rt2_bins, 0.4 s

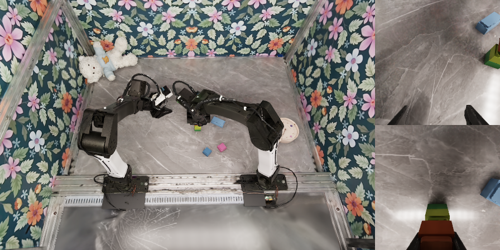R 277 -21 74, 23 -1 -97, 0 -100 1, 30. L 352 125 88, 29 -72 -64, -92 -38 2, 60. Camera -197 32 959, 46 0 -89, -2 -100 0

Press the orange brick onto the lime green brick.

0 128 129 126 128 128 128 255 128 128 128 128 128 128 89
